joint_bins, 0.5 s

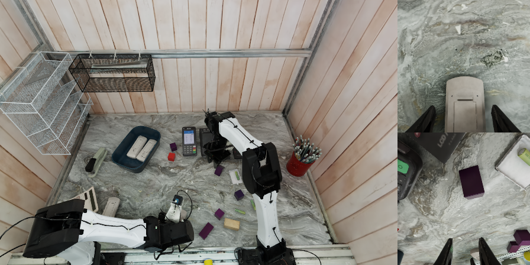R joints 21 122 105 -77 -11 70, 357 -134 87, -14 15 -98, -75 -66 0, 32. L joints -81 92 42 -20 -35 -56, 144 19 30, 61 -19 -77, -33 -95 -2, 68. Camera -138 -68 891, 64 -1 -77, -2 -100 -1

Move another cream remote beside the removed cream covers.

128 128 128 128 128 128 88 128 135 123 140 128 128 186
